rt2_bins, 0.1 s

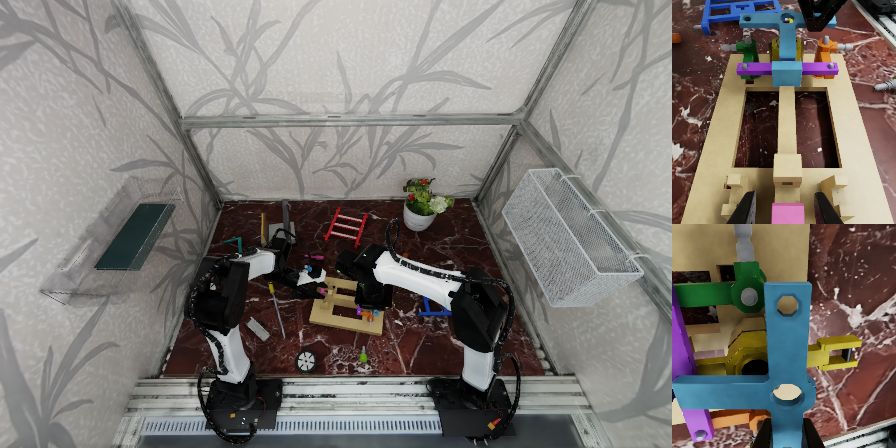R 213 -65 92, -3 -18 -98, -19 -97 18, 15. L 277 102 71, -15 -85 -51, -98 18 0, 33. Camera -119 46 888, 64 1 -77, 0 -100 -1

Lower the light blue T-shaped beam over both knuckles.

0 128 128 128 128 128 128 255 127 128 129 126 130 128 182
